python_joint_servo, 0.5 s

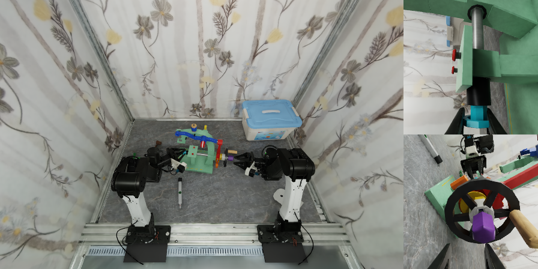R joints 1 124 40 74 -83 -75, 345 -138 84, 13 99 -2, 42 -4 91, 37. L joints -2 108 33 60 52 92, 388 163 109, 57 -81 -16, -22 4 -98, 24. Camera -126 60 897, 63 0 -78, 0 -100 0
right.servo_j([0.010, 2.170, 0.693, 1.293, -1.444, -1.311])
right.gripper.move(0.037)
left.servo_j([-0.027, 1.879, 0.577, 1.055, 0.912, 1.604])
left.gripper.move(0.024)

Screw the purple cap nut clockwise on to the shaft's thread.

right.servo_j([0.014, 2.129, 0.667, 1.420, -1.422, -1.317])
right.gripper.move(0.036)
left.servo_j([-0.028, 1.884, 0.583, 1.053, 0.934, 1.607])
left.gripper.move(0.011)
